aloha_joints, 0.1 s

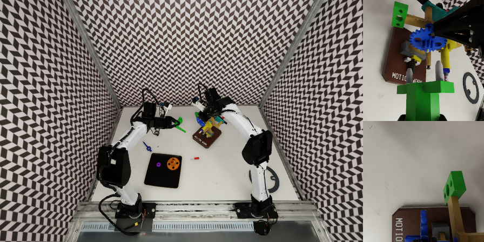R joints 25 123 122 -57 -11 -21, 474 -48 184, 38 37 -85, 73 -68 3, 5. L joints -12 97 77 -25 47 -14, 404 97 210, 31 -82 -48, -45 -57 68, 26. Camera -120 56 881, 63 1 -78, 0 -100 -2
[-0.201, 1.696, 1.342, -0.430, 0.824, -0.246, 0.28, 0.428, 2.152, 2.133, -0.999, -0.195, -0.365, 0.06]

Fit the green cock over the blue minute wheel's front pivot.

[-0.201, 1.696, 1.342, -0.430, 0.824, -0.246, 0.00, 0.432, 2.149, 2.140, -1.003, -0.225, -0.363, 0.00]
